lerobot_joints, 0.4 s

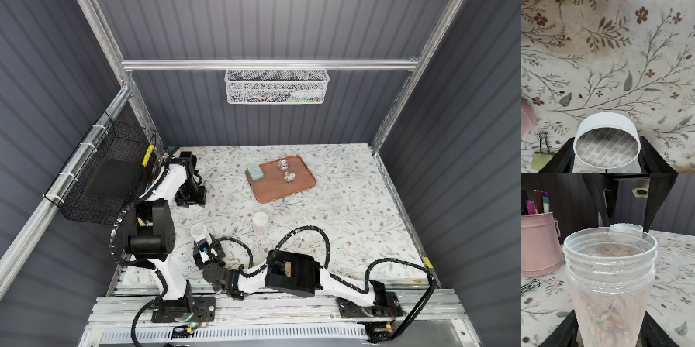R joints 81 151 91 54 53 3, 224 268 50, 88 46 -6, 46 -89 2, 54. L joints 0 105 83 -67 2 -2, 344 303 104, 2 0 -100, 4 -100 0, 55. Camera -123 55 876, 63 -1 -78, -2 -100 0
{"right_j1.pos": 81.5, "right_j2.pos": 151.0, "right_j3.pos": 91.2, "right_j4.pos": 54.1, "right_j5.pos": 53.4, "right_j6.pos": 2.9, "right_grip.pos": 59, "left_j1.pos": 0.1, "left_j2.pos": 104.6, "left_j3.pos": 83.3, "left_j4.pos": -67.4, "left_j5.pos": 1.6, "left_j6.pos": -2.1, "left_grip.pos": 60}

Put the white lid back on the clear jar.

{"right_j1.pos": 81.5, "right_j2.pos": 151.0, "right_j3.pos": 91.2, "right_j4.pos": 54.1, "right_j5.pos": 53.3, "right_j6.pos": 2.9, "right_grip.pos": 44, "left_j1.pos": -4.4, "left_j2.pos": 89.6, "left_j3.pos": 82.4, "left_j4.pos": -83.0, "left_j5.pos": 1.5, "left_j6.pos": -24.5, "left_grip.pos": 48}
